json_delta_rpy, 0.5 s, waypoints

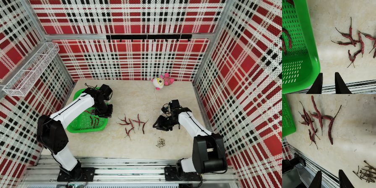R 244 -167 109, 6 64 -76, -7 -76 -64, 26. L 306 142 139, 5 -13 -99, 3 -99 13, 19. Camera -127 -70 878, 64 0 -77, 0 -100 0

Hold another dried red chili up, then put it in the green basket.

{"right": {"position": {"x": 47.6, "y": 30.6, "z": 20.3}, "rotation": {"roll": 4.2, "pitch": -0.4, "yaw": -5.3}}, "left": {"position": {"x": 0.5, "y": -125.1, "z": -55.9}, "rotation": {"roll": 3.4, "pitch": -0.3, "yaw": 10.3}}}
